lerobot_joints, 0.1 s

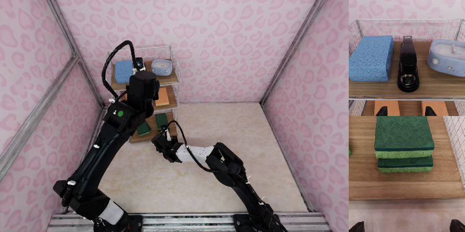R joints 54 135 96 -7 35 28, 417 107 43, 79 11 -61, 18 -98 5, 80. L joints -34 89 115 -44 -42 -12, 395 177 486, 95 17 -24, 18 -98 -1, 35. Camera -113 57 894, 64 0 -77, -1 -100 -1
{"right_j1.pos": 54.1, "right_j2.pos": 135.1, "right_j3.pos": 95.6, "right_j4.pos": -7.3, "right_j5.pos": 35.4, "right_j6.pos": 27.7, "right_grip.pos": 85, "left_j1.pos": -33.9, "left_j2.pos": 88.8, "left_j3.pos": 114.9, "left_j4.pos": -44.1, "left_j5.pos": -42.2, "left_j6.pos": -12.1, "left_grip.pos": 38}

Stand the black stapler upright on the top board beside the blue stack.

{"right_j1.pos": 55.1, "right_j2.pos": 131.5, "right_j3.pos": 92.7, "right_j4.pos": -4.9, "right_j5.pos": 36.1, "right_j6.pos": 28.6, "right_grip.pos": 86, "left_j1.pos": -34.9, "left_j2.pos": 87.5, "left_j3.pos": 112.5, "left_j4.pos": -43.7, "left_j5.pos": -43.2, "left_j6.pos": -12.9, "left_grip.pos": 37}
